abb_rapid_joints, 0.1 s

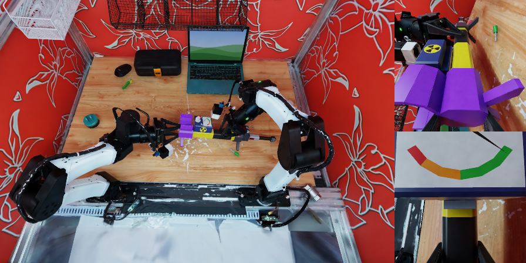R joints 15 95 71 -75 -42 -76, 219 -130 134, -30 62 -73, 94 6 -33, 33. L joints -30 66 21 25 42 87, 213 47 157, 26 -93 -25, -34 15 -93, 46. Camera -154 -33 869, 46 0 -89, 2 -100 1
T_ROB_R: MoveAbsJ [15.1,95.4,71.1,-75.1,-41.9,-75.7], vmax, fine, tool0;
T_ROB_R: g_MoveTo 33.1;
T_ROB_L: MoveAbsJ [-29.6,65.6,21.0,25.4,42.4,86.8], vmax, fine, tool0;
T_ROB_L: g_MoveTo 46.4;

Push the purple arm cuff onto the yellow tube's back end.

T_ROB_R: MoveAbsJ [15.5,95.4,71.1,-74.8,-41.8,-75.2], vmax, fine, tool0;
T_ROB_R: g_MoveTo 20.9;
T_ROB_L: MoveAbsJ [-29.8,65.7,20.9,26.5,42.3,86.2], vmax, fine, tool0;
T_ROB_L: g_MoveTo 76.5;
